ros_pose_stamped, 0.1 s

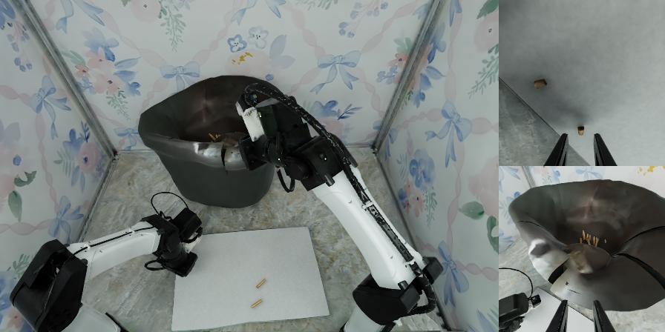R 354 -47 424, 71 47 -52, 54 -84 -1, 24. L 208 167 34, 0 0 -100, -42 -91 0, 25. Camera -115 -73 876, 66 3 -75, 0 -100 -4
right_pose: {position: {x: 0.3545, y: -0.0470, z: 0.4243}, orientation: {x: -0.838, y: -0.245, z: -0.466, w: 0.144}}
right_gripper: {position: 0.0240}
left_pose: {position: {x: 0.2085, y: 0.1670, z: 0.0339}, orientation: {x: 0.976, y: -0.217, z: 0.000, w: 0.001}}
left_gripper: {position: 0.0248}

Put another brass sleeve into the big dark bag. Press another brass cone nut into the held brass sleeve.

right_pose: {position: {x: 0.3204, y: -0.0623, z: 0.3938}, orientation: {x: -0.878, y: -0.190, z: -0.419, w: 0.132}}
right_gripper: {position: 0.0249}
